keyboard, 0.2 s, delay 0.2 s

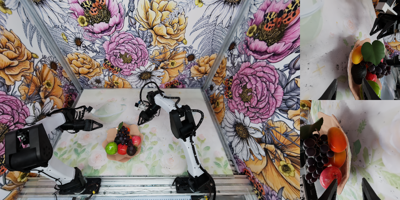R -60 707 395, -62 67 -40, 41 72 56, 39. L -316 686 363, 82 53 23, 57 -73 -36, 41. Camera 797, 0 76 64, 100 0 0

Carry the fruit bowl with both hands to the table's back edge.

R> d7 r13 s25 i8 q3 l3 L> x1
